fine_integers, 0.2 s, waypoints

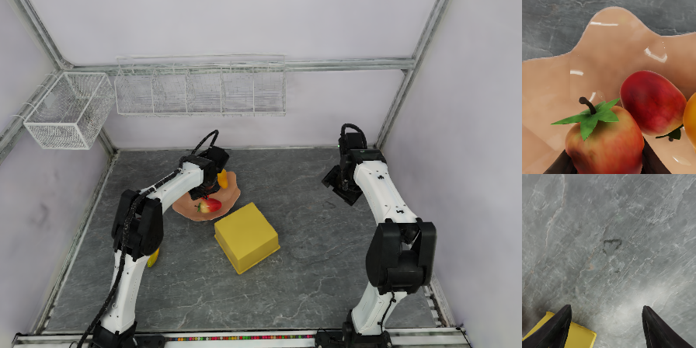R 399 -307 165, 31 0 -95, -65 -73 -21, 66. L 487 156 65, 37 33 -87, 48 -87 -12, 46. Camera -116 -58 892, 63 -1 -77, -2 -100 -1
39899,-30658,16492,-27899,10953,-4442,6621,48718,15609,6473,-27469,-6719,-6676,4632

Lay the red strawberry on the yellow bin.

39915,-30662,16473,-27902,10932,-4440,6622,48830,15614,7856,-27548,-6835,-6991,4182
